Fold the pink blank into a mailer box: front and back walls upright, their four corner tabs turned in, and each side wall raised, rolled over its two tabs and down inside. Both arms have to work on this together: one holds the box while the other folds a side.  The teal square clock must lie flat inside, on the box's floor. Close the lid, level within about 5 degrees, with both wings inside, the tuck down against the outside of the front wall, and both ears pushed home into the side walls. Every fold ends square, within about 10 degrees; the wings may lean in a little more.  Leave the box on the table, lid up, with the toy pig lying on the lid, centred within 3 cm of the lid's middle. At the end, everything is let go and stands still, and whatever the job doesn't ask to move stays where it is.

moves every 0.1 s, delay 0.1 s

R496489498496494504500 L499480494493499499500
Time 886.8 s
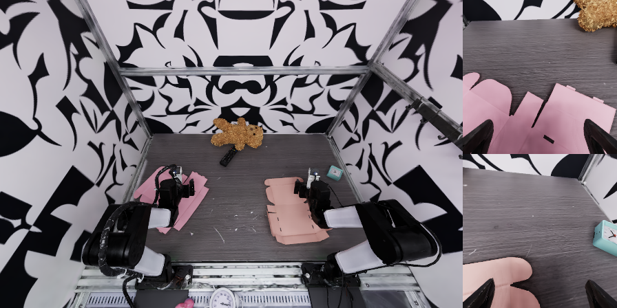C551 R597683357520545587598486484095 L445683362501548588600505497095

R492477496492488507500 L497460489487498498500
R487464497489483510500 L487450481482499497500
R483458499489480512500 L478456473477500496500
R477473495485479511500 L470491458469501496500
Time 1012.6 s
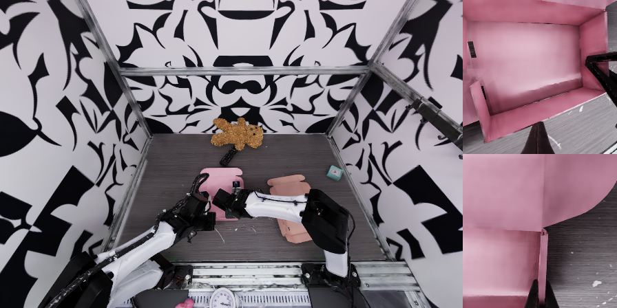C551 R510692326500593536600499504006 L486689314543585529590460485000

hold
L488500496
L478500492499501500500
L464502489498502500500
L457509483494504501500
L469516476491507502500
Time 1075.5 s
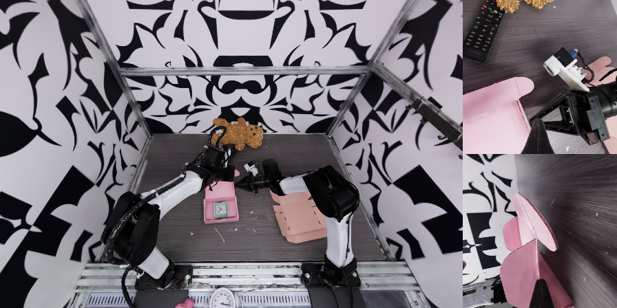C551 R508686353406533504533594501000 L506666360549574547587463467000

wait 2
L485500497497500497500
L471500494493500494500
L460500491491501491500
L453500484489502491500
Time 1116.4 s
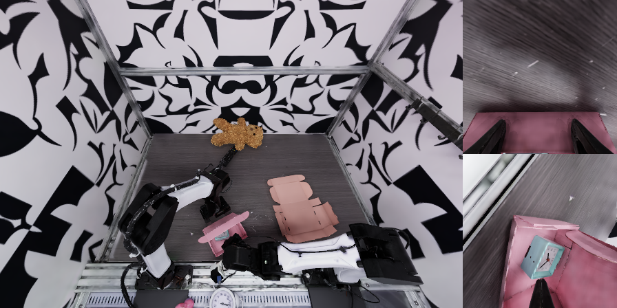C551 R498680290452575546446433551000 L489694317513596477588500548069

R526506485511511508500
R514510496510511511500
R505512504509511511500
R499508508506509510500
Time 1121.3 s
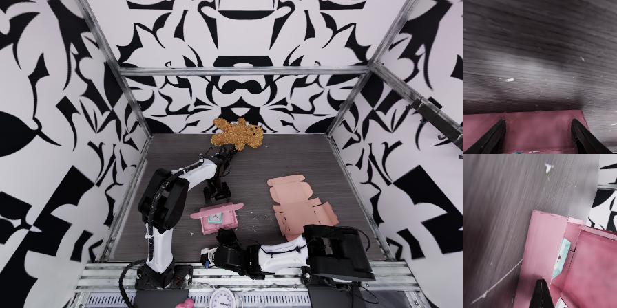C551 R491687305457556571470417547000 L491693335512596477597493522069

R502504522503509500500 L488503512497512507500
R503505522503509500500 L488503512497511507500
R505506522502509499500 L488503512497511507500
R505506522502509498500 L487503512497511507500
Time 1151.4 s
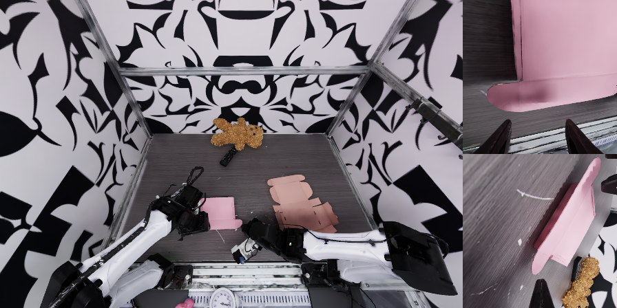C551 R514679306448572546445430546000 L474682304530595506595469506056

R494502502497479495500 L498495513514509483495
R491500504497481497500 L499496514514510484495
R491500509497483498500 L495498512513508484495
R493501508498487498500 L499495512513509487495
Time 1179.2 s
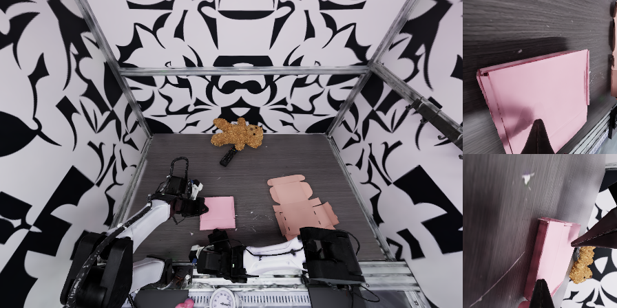C551 R487683303470560574477420556000 L479684325558579519581443487000

R500497513496498496500 L501507506503499501500
R498496507497497497500 L501509502
R496494502497497498500 L501512499
R493496499498497500500 L501510498
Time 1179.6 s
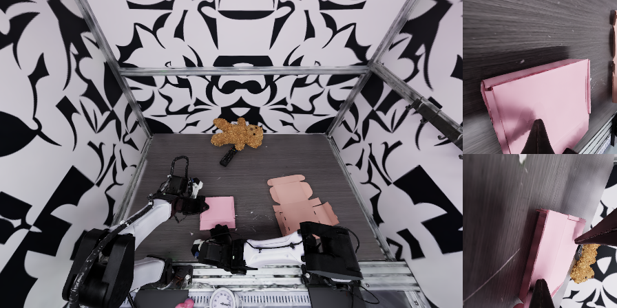C551 R488685307473563573473423557000 L479685328558579521582444488000

R493498499 L501508498
R493499500 L500507498
R493501501 L500507497
R494504501 L500507497
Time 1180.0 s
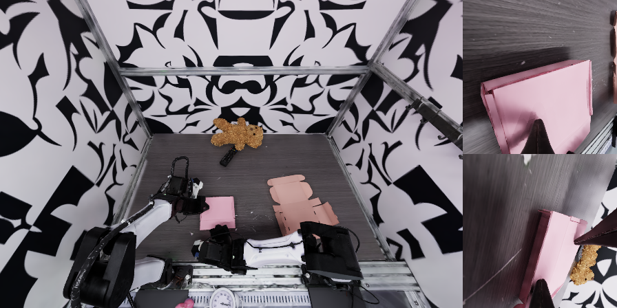C551 R488685307473564572472423557000 L479685328558579522582444487000

R494506501 L500507497
R495509500 L500507496
R496510500 L499507496
R498511499 L499507495
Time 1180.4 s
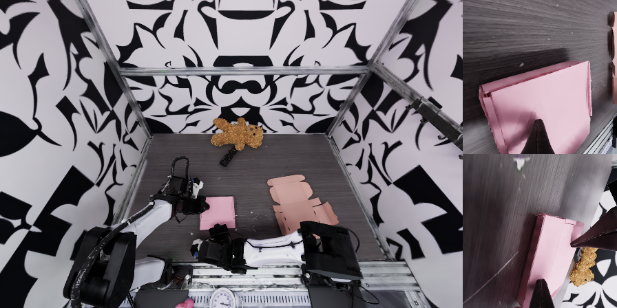C551 R487684308471563572474422557000 L480685328559578523581443486000

R499512499 L498507495498499502500
R499512499 L498507495498499502500
R500512499 L498506494497499502500
R500512499 L497506494497500503500
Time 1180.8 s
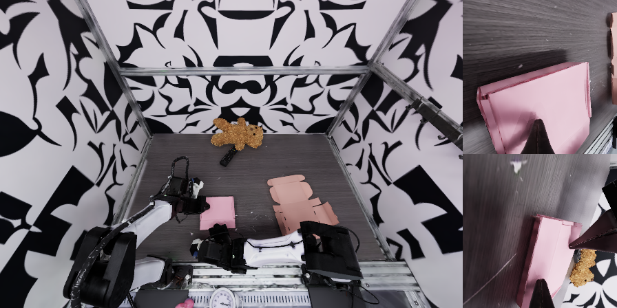C551 R487684308470563572475422557000 L480685329559577524581443485000

R500512499 L497506494497500503500
R501509500 L497506494497500503500
R500505500 L497506494497500503500
L498506494497500502500
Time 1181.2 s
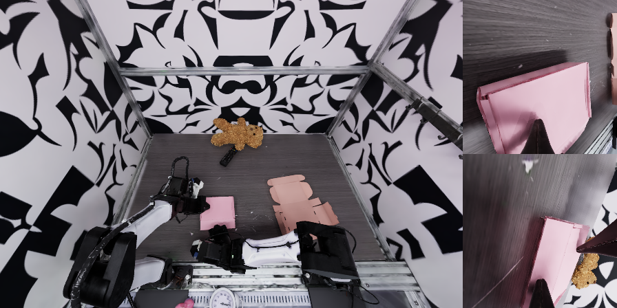C551 R487687307471564571473423558000 L480685329559577524581443486000

L498506494497500502500
L498506494497500502500
L497506494497500503500
L497506494497500503500
L498506494497500502500
R500502501 L498506494497500502500
R500505502 L498506494497500502500
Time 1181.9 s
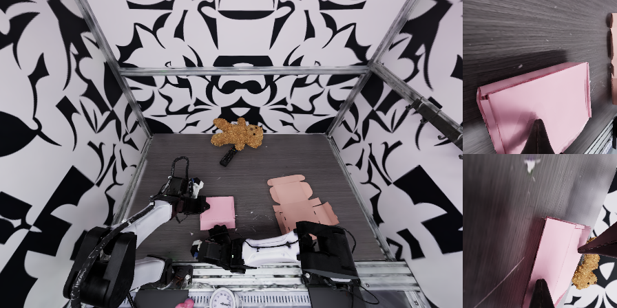C551 R487687307471564571473423558000 L480685329559577524581443486000

R500507503 L497506494497500503500
R500509504 L497506494497500503500
R501507503 L498506494497500502500
R500506504 L498506494497500502500
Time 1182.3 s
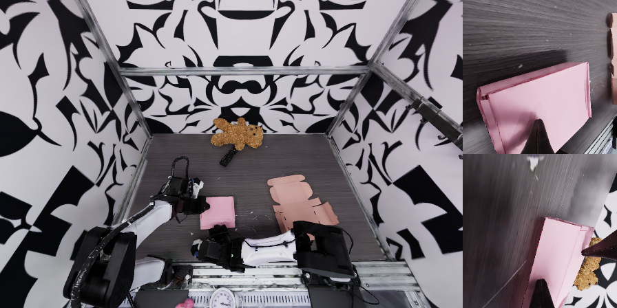C551 R487689309471564571473423558000 L480685329559577524581443486000

R500505504 L498506494497500502500
R500504503 L497506494497500503500
R500503502 L497506494497500503500
L498506494497500502500
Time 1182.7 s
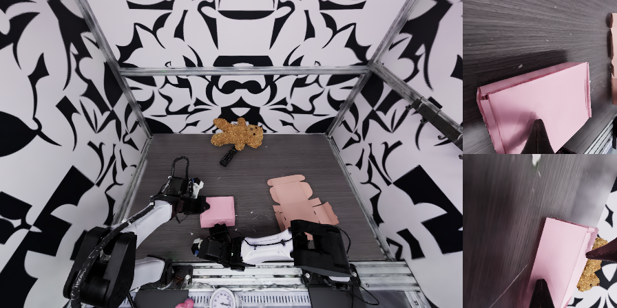C551 R487691310471564571473423558000 L480685329559577524581443486000

L498506494497500502500
L498506494497500502500
L497506494497500503500
L497506494497500503500
L498506494497500502500
L498506494497500502500
L498506494497500502500
L497506494497500502500
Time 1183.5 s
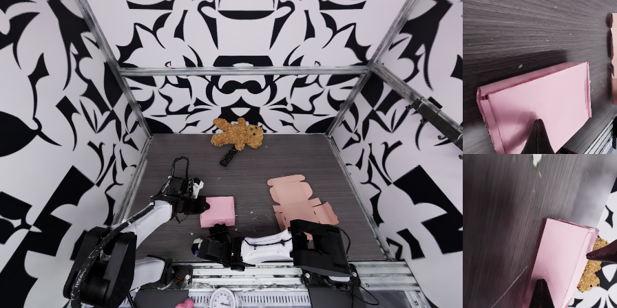C551 R487691310471564571473423558000 L480685329559577524581443486000

L497506494497500503500
L497506494497500503500
L497506494497500503500
R501501503498500499500 L498506494497500502500
R502502506497500499500 L498506494497500502500
R502503509497500498500 L498506494497500502500
R501502509497500498500 L497506494497500503500
R500501508 L497506494497500503500
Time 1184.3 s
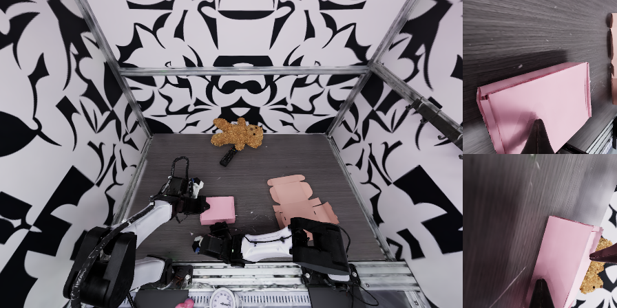C551 R487692312472566570473425560000 L480685329559577524581443485000

R499500507 L497506494497500502500
R499498509499500499500 L497506494497500502500
R499498511 L498506494497500502500
R500497511 L498506494497500502500
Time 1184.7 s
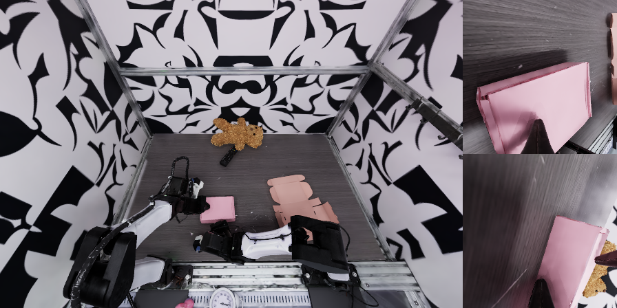C551 R487693313471568567471427562000 L480685329559577524581443485000

R500496510 L497506493497500502500
R499495510 L497506493496500502500
R500495509 L497506493496500502500
R500495509 L498506493497500502500
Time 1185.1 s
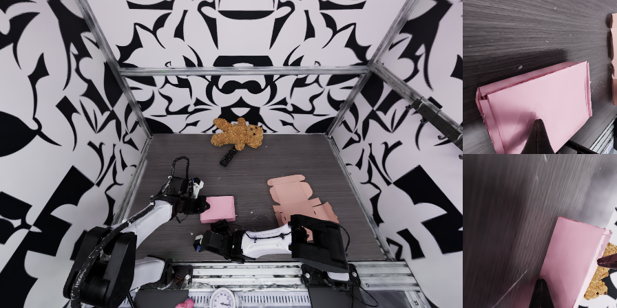C551 R487693313471569566470428562000 L480685329559577524581443485000

R500495509 L498506493497500502500
R500495509 L497506493497500502500
R499495509 L497506493497500502500
R499495508 L498506493496500502500
R499496506 L498506492496500501500
R499496504 L498506491495500501500
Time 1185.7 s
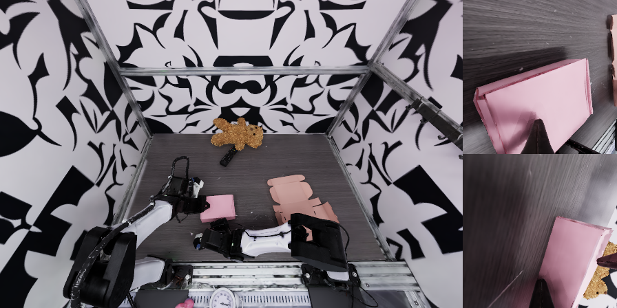C551 R487693315472569567470428563000 L480685330558577526581444485000

R499496502 L498506490495500501500
R499496502 L498506491495500501500
R499497502 L498505492496500501500
R499497502 L499505492496500501500
R499497502 L499505492496500501500
R499497502 L499505492496500501500
R499497501 L498505492496500501500
R499497501 L499505492496500501500
R499497501 L499505492496500501500
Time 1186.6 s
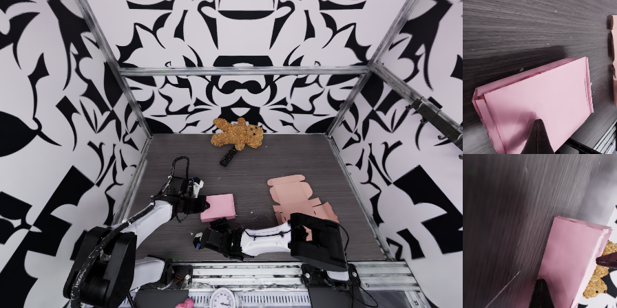C551 R488693315473569567470428562000 L480685330558577526581444485000

R499497501 L499505492496500501500
R499497501 L499505492496500501500
R499498500 L498505491496500501500
R499498500 L499505491496500501500
R499498500 L499505491496500501500
R499498500 L498505491496500501500
R499498500 L498505492496500501500
R502496494500498501500 L499505491496500501500
R506494489500496501500 L499505491496500501500
R515489485499490500500 L498505492496500501500
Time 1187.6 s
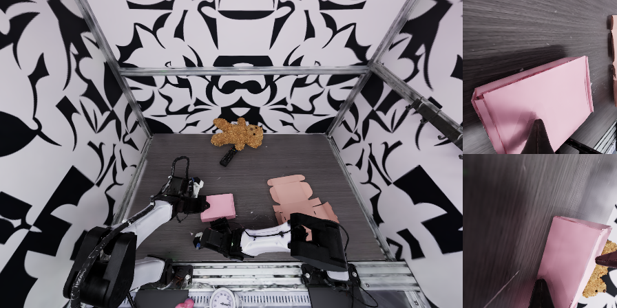C551 R488693315473568568471427562000 L480685330558577526582444484000

R523484482498484499500 L499505491496500501500
R529481478495478497500 L497497493496498501500
R527484474493472497500 L496488495496496501500
R526491471490468495500 L490480489496495502500
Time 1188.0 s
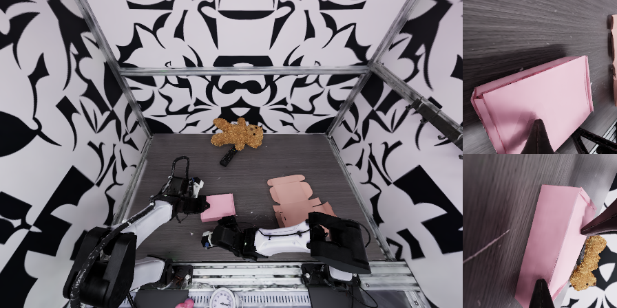C551 R496685316468565569468424556000 L480685329558578525582444485000

R525497469489465494500 L484473487497494502500
R523501471488465493500 L478467485500495503500
R522504472487466492500 L477461487505496502500
R517508472487469491500 L480460494509498501500
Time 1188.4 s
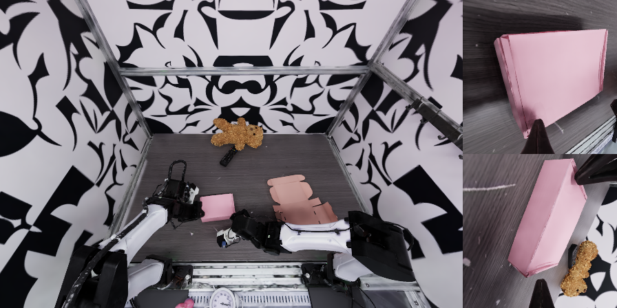C551 R506678317457567561457426551000 L474684319550585517586450496000

R519513471487469490500 L485460494511501502514
R522517470486469489500 L490463495512503502509
R524519470485470489500 L492462498513504502500
R516519467486474491500 L496465506514503501500
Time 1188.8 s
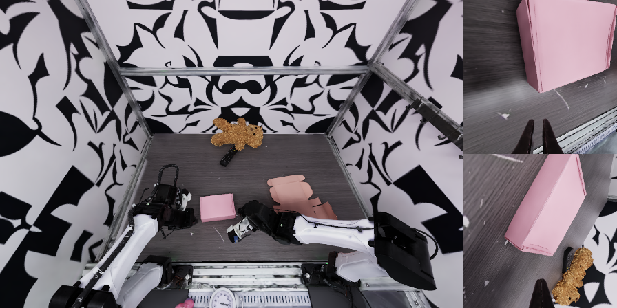C551 R513674322452571552445430545000 L467679309545588515589455496009

R512519463486475492500 L499467509515503501521
R511519462486476492500 L503469510515504501521
R511517464485477493500 L505469511516504501512
R511515467486480495500 L506469514516504500500
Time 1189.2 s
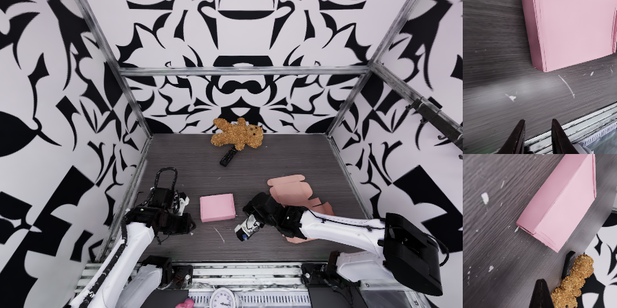C551 R517675322451575545436434540000 L466678304540591514592461492029

R507513466486481496500 L506470516516503499500
R505510466487481497500 L506469517516502498500
R504509466487481498500 L507469517517502498500
R504507468487482498500 L508469517517502497500
